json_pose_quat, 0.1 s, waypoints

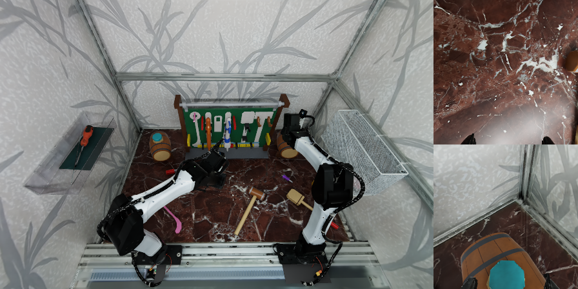R 540 -362 212, 70 -52 -50, -60 -80 0, 49. L 273 45 156, 37 -34 -86, -41 -89 17, 46. Camera -116 67 883, 64 -1 -77, -1 -100 1
{"right": {"position": [0.540, -0.362, 0.212], "rotation": [0.156, 0.821, -0.274, 0.477], "gripper": 0.049}, "left": {"position": [0.273, 0.045, 0.156], "rotation": [0.133, 0.947, -0.187, 0.224], "gripper": 0.046}}

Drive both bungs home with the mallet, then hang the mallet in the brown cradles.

{"right": {"position": [0.541, -0.361, 0.208], "rotation": [0.157, 0.823, -0.272, 0.473], "gripper": 0.050}, "left": {"position": [0.232, 0.006, 0.134], "rotation": [0.117, 0.957, -0.175, 0.202], "gripper": 0.045}}
